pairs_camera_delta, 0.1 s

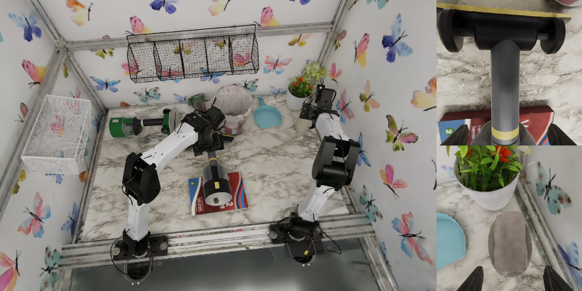R 423 -155 1053, 19 -22 96, 97 19 -15, 59. L -33 17 968, 13 34 93, 97 -25 -5, 72. Camera 970, -2 -55 -84

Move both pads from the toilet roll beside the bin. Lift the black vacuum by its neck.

R: position x=+3 y=-7 z=+17 rotation rx=+0.1 ry=-0.9 rz=-1.5 grip=+1 | L: position x=+0 y=+5 z=+26 rotation rx=+0.1 ry=+0.4 rz=+0.2 grip=+1
